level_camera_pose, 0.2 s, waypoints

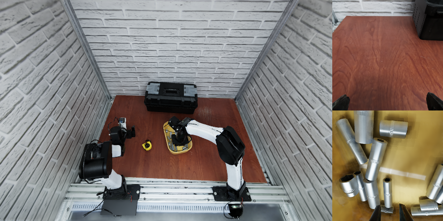R 84 844 386, -12 99 -4, 98 13 14, 22. L -268 808 503, 2 42 91, 100 -1 -1, 93. Camera 891, 1 78 63, 100 -1 0
R521711347488599496598513514022 L433702376502542591600499499093

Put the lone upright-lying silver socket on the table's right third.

R520715347483599496597517515021
